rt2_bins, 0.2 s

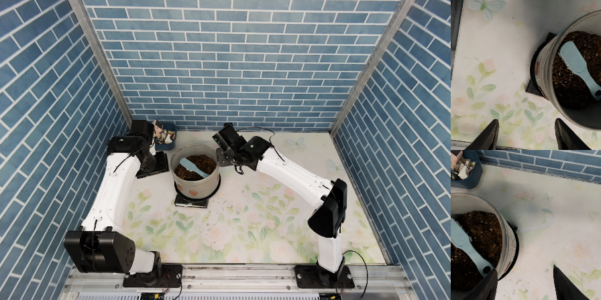R 374 41 250, 62 17 -76, 24 -97 -2, 61. L 302 302 249, 34 -1 -94, 24 -97 10, 62. Camera -130 62 889, 64 -1 -77, 0 -100 2

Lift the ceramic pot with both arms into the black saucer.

0 128 128 127 128 128 128 86 128 128 128 128 128 128 84
